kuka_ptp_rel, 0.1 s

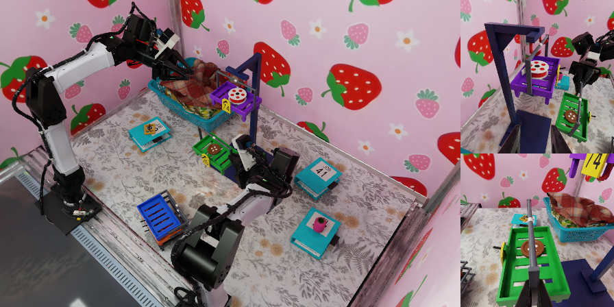R joints 8 87 57 -7 -68 -39, 332 -101 233, 16 96 -22, 99 -15 6, 8. L joints -2 97 97 -34 67 31, 404 140 368, 30 -93 -21, -95 -31 1, 30. Camera -173 -534 1025, 49 43 -76, 65 -76 -1

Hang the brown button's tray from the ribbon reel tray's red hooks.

R: PTP_REL {A1 0.01, A2 2.12, A3 3.24, A4 -1.67, A5 -0.14, A6 -0.58}
R: GRIP(0.0)
L: GRIP(30.1)
